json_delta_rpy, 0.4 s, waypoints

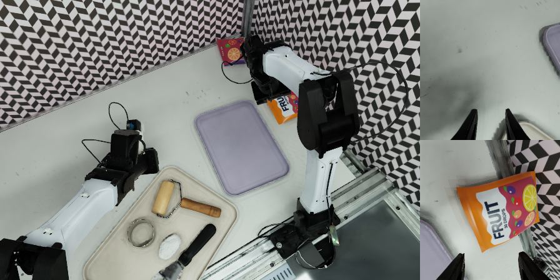R 373 -449 85, 0 -46 -89, -37 -82 43, 59. L 390 -14 61, 48 -42 -77, -46 -87 19, 32. Camera -3 -5 804, 42 -23 -88, -48 -87 -1

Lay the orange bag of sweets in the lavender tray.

{"right": {"position": {"x": 6.0, "y": -5.4, "z": -4.3}, "rotation": {"roll": -6.5, "pitch": 10.6, "yaw": 9.6}, "grip": 0.65}, "left": {"position": {"x": 3.0, "y": 5.5, "z": 34.8}, "rotation": {"roll": -3.5, "pitch": -5.3, "yaw": -0.1}, "grip": 0.35}}
